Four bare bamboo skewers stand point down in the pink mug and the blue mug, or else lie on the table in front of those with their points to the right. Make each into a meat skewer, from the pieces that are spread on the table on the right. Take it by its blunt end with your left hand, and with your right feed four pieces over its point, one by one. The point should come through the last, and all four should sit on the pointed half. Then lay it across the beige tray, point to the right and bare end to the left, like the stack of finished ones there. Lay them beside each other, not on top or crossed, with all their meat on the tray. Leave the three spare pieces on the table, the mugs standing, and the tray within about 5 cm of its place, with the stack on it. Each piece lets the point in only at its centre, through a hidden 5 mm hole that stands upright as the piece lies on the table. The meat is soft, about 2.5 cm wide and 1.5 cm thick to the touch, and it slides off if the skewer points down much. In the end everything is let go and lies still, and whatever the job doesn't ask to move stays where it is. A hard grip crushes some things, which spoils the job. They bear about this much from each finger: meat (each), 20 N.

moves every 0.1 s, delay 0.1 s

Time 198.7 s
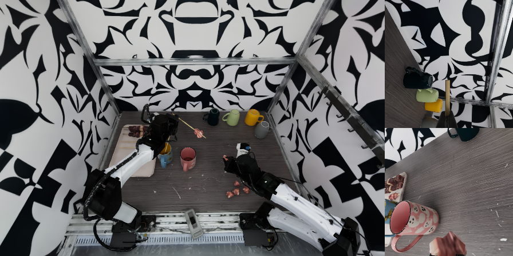C551 R543678349463551578583556503016 L484656397532525591518404520003

R473440518523509528500
R477445516524508528500
R481453513523508527500
R484459511522508527500
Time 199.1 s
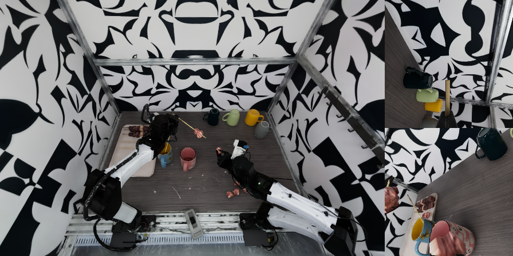C551 R534668353459530586571570509016 L484656397532525591518404520003

R485458510523507528500
R488458508523507529500
R492459506523506528500
R496460503520505524500
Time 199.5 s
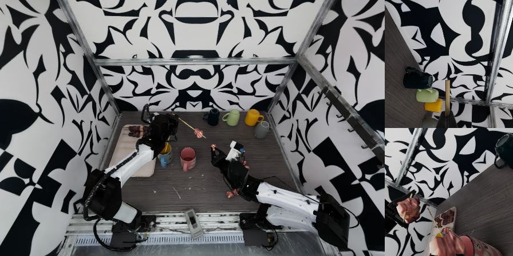C551 R528665356460508591557580518016 L484656397532525591518404520003

R499461501517504521500
R499463500515504518500
R499470500513503514500
R497478500510502509500
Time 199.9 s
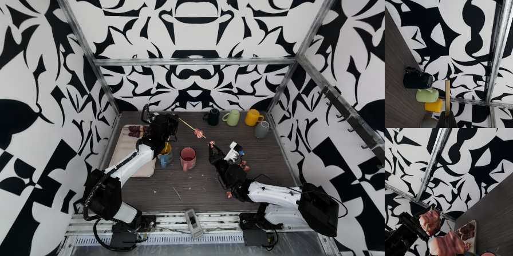C551 R526660357464491593544586526017 L484656397532525591518404520003

R496480500508501506500
R498482498507501504500
R499483499505501503500
R500484499505501502500
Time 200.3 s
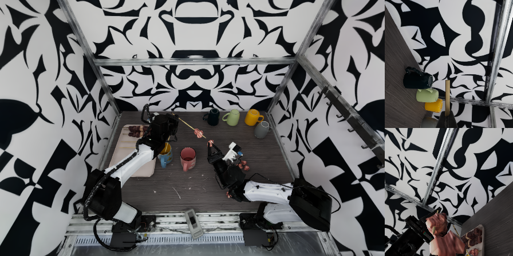C551 R525659357466485593540587529017 L484656397532525591518404520003

R499485499504500502500
R499485499504500502500
R499486499504500501500
R498487499504500501500
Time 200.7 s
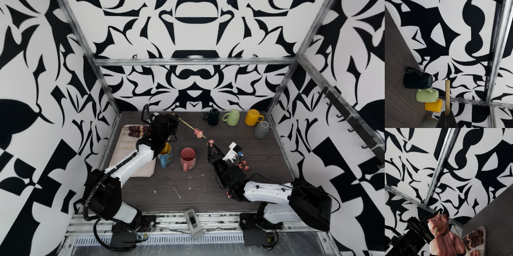C551 R525658357466484593540587530017 L484656397532525591518404520003

R499489500503500501500
R499492500
R499497500
hold
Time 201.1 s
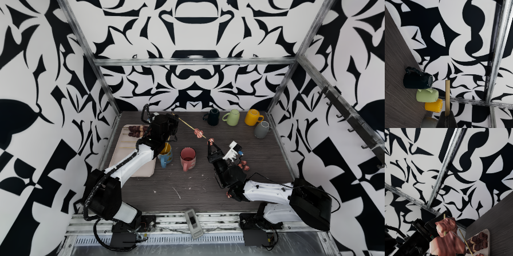C551 R525655357466481592539586532017 L484656397532525591518404520003

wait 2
L504500498
L508500496500502500498
L512500494
L516500493500504500498
L521500490499505500498
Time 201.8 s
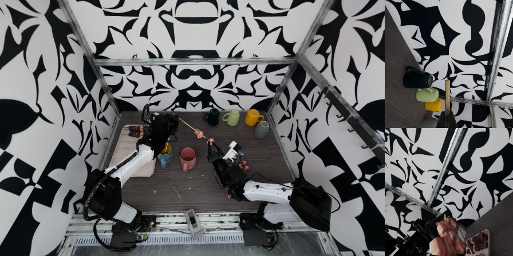C551 R524655357466481592539586532017 L485656397533525591519404520003

L522500489499505500498
L523500488499506500498
L522500488500506500498
L520500489500505500498
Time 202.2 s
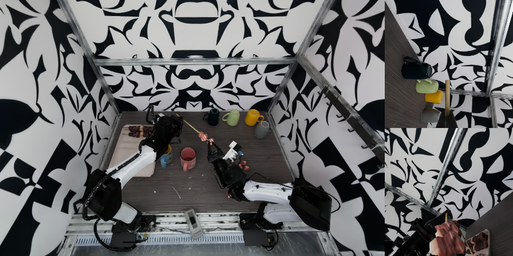C551 R524655357466481592539586532017 L492656394538525589520404519003

L514500492500503500498
L512500493499503500498
L511500494
L511500493500503500498
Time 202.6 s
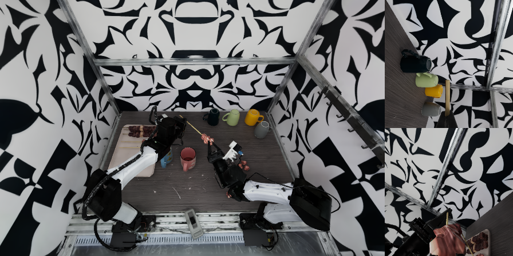C551 R524655357466481592539586532017 L496656392541525588520404518003

L512500492500503500498
L512500493499503500498
L512500492499503500498
L511500493
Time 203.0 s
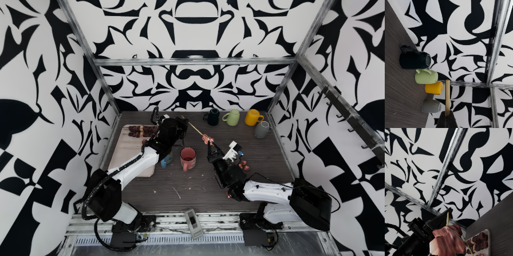C551 R524655357466481592539586532017 L498656390543525587521404518003

L508500495
L506500496
L504500497
L504500497
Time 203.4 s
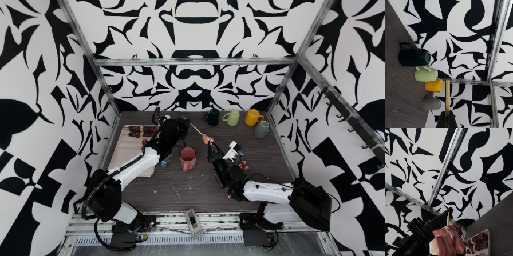C551 R524655357466481592539586532016 L500656389544525586521404517003

L503500498
L503500498
L503500498
L502500499
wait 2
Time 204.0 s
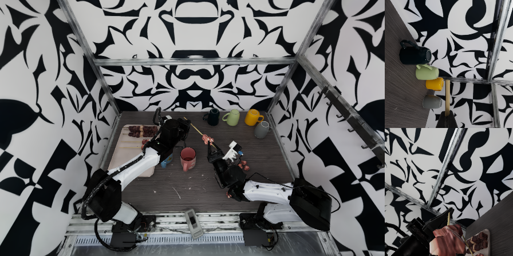C551 R524655357466481592539586532016 L501656389545526586522404518003

L500498501
L500497501
L500497501
L500497501
L500497501
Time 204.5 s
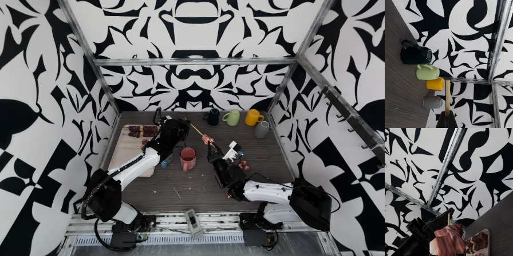C551 R524655357466481592539586532016 L500656389544527586522404519003

L500498501
hold
hold
hold
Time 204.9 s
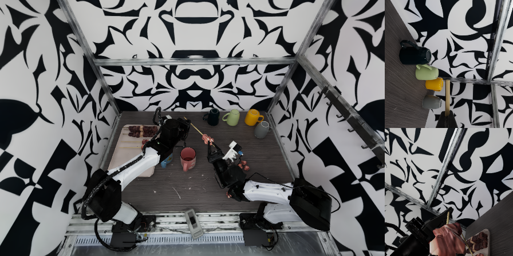C551 R524655357466481592539586532016 L500656389544526586521404518003

hold
R500500500500500500536
R500500500500500500536
R508497498500500500520
R517495497
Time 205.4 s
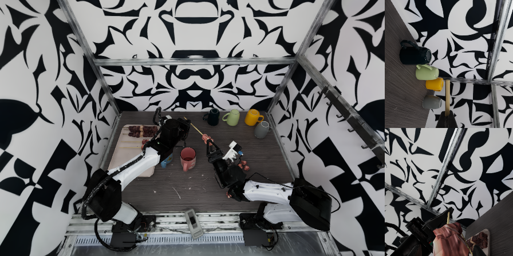C551 R524655357466481592539586532052 L500656389544526586521404518003

R531495494499499499500
R541502492497499496500
R533513493495499493500
R524533494489497486500 L497499502
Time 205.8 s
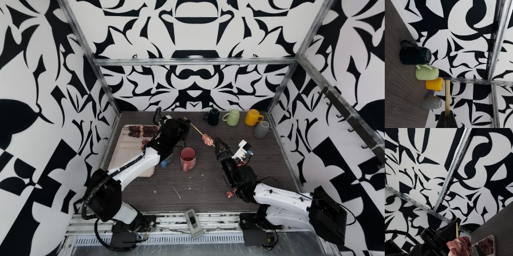C551 R537646354468476592535587535052 L500656389544526586521404518003

R518552495484495479500 L494499504501499500498
R513554497485496480500 L495499503
R511558494484496480500 L489499506501498500498
R508564492482495478500 L485499509501496500498
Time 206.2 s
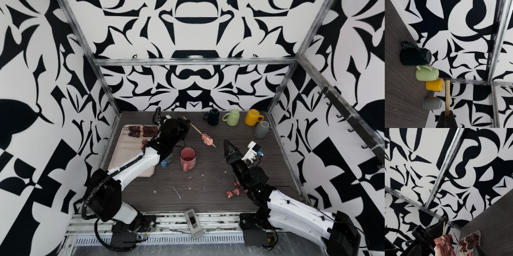C551 R543651353465486593543585529052 L500656389544526586521404518003

R508560492483495480500 L485499508501497500498
R512559490483496480500 L483499509501496500498
R513562488482496478500 L481499510501495500498
R512558490484497480500 L483499509501496500498
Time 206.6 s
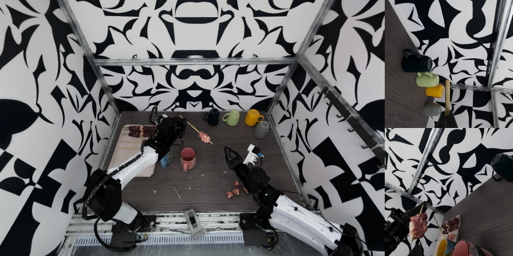C551 R545662350460503591554581521052 L495656392540526588520404519003

R514560488484497479500 L483499509501496500498
R515564487483496477500 L483499508501496500498
R514557488485496480500 L486499507501497500498
R516557487485496479500 L488499506501497500498
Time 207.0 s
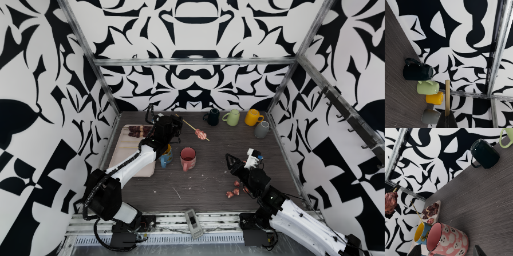C551 R549673347459521588566574513052 L489656395535526590519404520003

R516559485484496478500 L489499505
R515553486486496480500 L491499504
R517555485485496479500 L491499504501498500498
R519556484484496478500 L493499503
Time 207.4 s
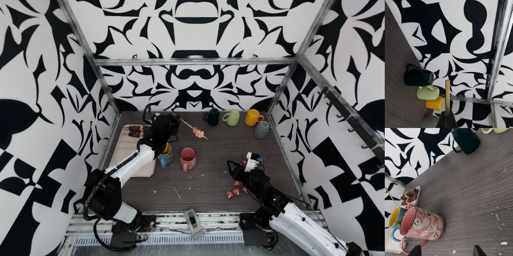C551 R553684343460538583576565507052 L486656397533526591519404521003

R516549486486497482500 L495499502
R516548485485496480500 L496499502
R516549485484495478500 L498499501
R518549485482495476500
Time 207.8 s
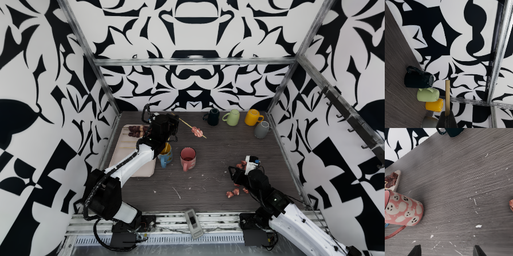C551 R557694340464553577585553503052 L484656397532526591519404521003

R518545485481495475500
R517537486482495475500
R515527489484495476500
R512516493490496482500
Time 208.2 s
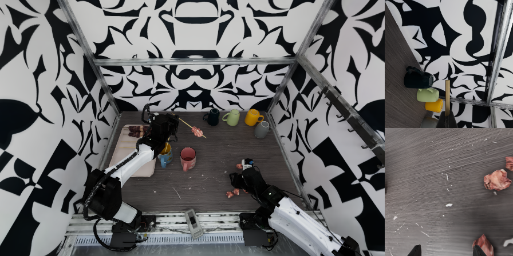C551 R561707335475574562594533499052 L484656397531526591518404521003

R513515494490497482500
R513515493489496482500
R511512494491497483500
R512512494491497484500 L500502499
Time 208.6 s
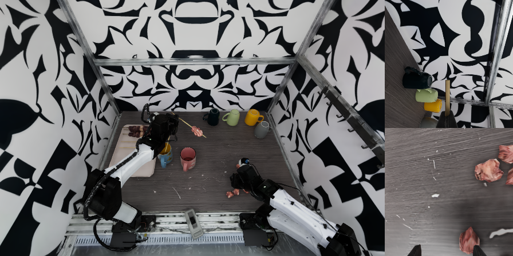C551 R562710334484584552598518500052 L484655398532525592518404520003

R513513492491497484500 L500502499
R513510494492498485500 L499503499
R512511494493498487500 L499502499
R513512494495499489500 L499502499
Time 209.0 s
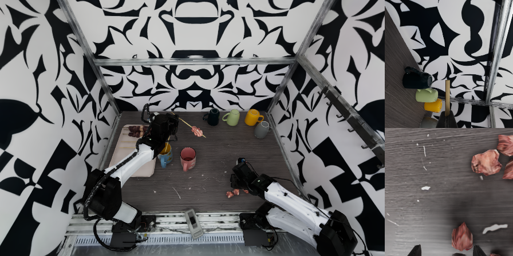C551 R563713333493589544600507502052 L484655398532525591518404520003

R513510494497500491500 L500502499
R512508495498500493500 L500502499
R511507494498500493500
R510508494498500494500
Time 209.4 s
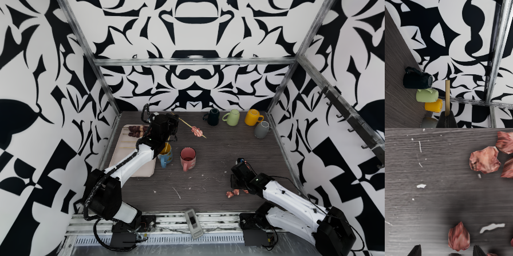C551 R564714333495590543600504502052 L484656397532525591519404520003

R510508494497500494500
R510508494497500494500
R510507495497500494500
R508506495498500495500
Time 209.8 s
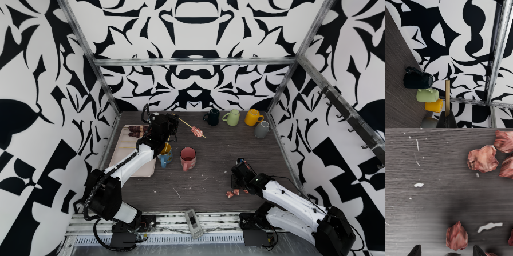C551 R565715332497591542600502502052 L484656397532525591519404520003

R506505496499500497500
R504504497
R502503498
hold
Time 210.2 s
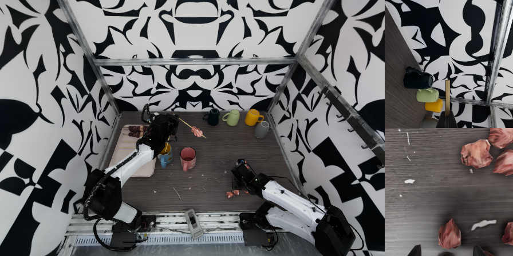C551 R566716332500591541600499502052 L484656397532525591519404520003

hold
hold
R500505501500500501495
R500509501500500501495
R500513502500500501495
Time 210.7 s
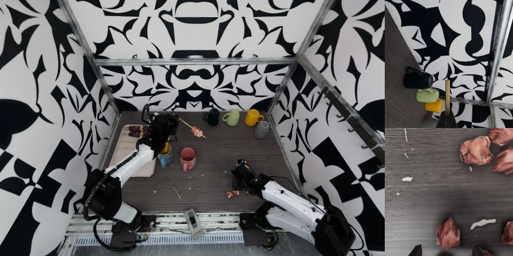C551 R567717331501591540600498503049 L484656397532525591519404520003

R498513504501500502495
R497512506501500502495
R496511507502500503495
R494508507502500503495
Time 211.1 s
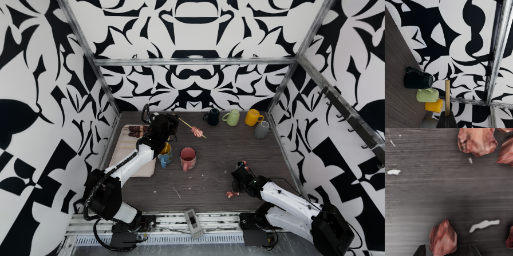C551 R568722330502592539600496503042 L484656397532525591519404520003

R494506506502500503495
R494502506502500503495
R495501505502500503495
R496500504501500503495
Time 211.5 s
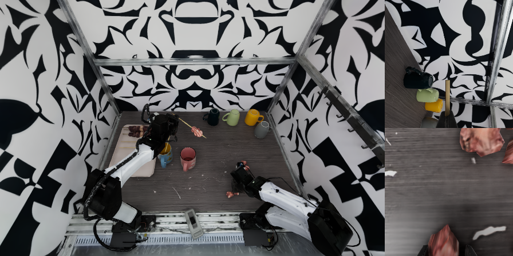C551 R568724331502592540600497503035 L484656397532525591519404520003

R496500503501500502495
R496500503500500502495
R496500503500500502495
R497500502500501502495
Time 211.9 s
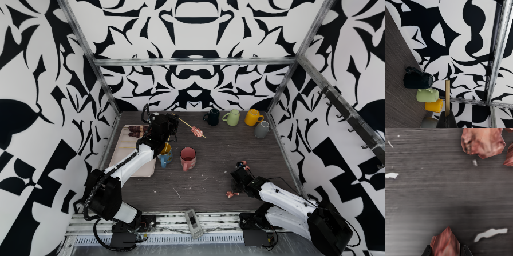C551 R567724331501591541600497503029 L484656397532525591519404520003

R498500501500500502495
R498500500500500501495
R499500500500500501495
R498491501500500501495
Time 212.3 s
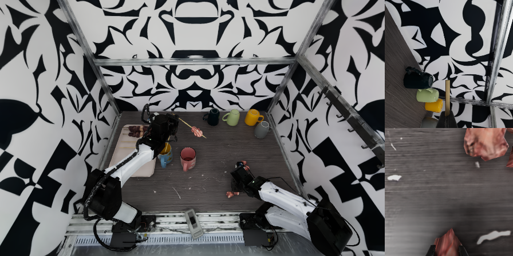C551 R567724332500591541600499503022 L484656397532525591519404520003

R498484501501501501495
R493467505504502506495
R487452509509502510495
R482443513512504516495
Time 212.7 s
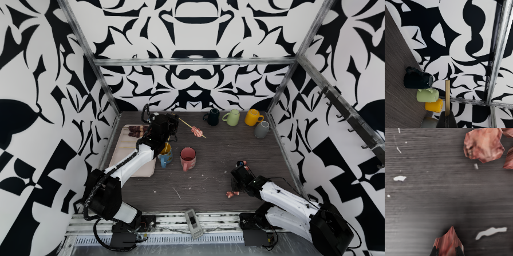C551 R565718333496590544600503503016 L484656397532525591519404520003

R480444512513505518500
R477448512513505519500
R474448513514505520508
R472445516515505522500
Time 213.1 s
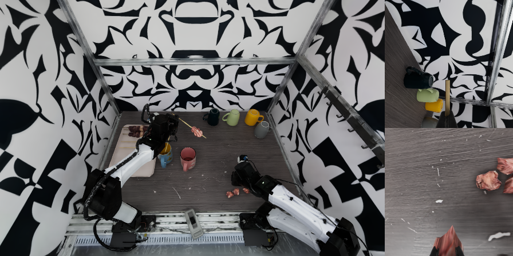C551 R560705337485582555598518501016 L484656397532526591519404520003

R470441520517506523500
R468437523519506525500
R467434525521507526500
R467432527522508527500
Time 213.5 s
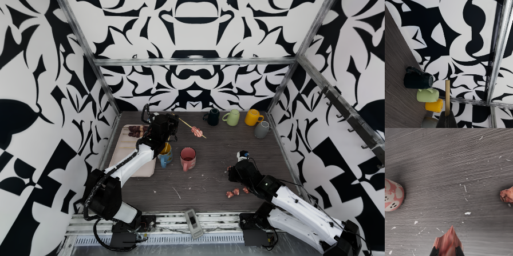C551 R551692341471570566593537501016 L484656397532526591519404520003

R467428528523508527500
R467429528523508528500
R468430527523508528500
R471434524523508529500
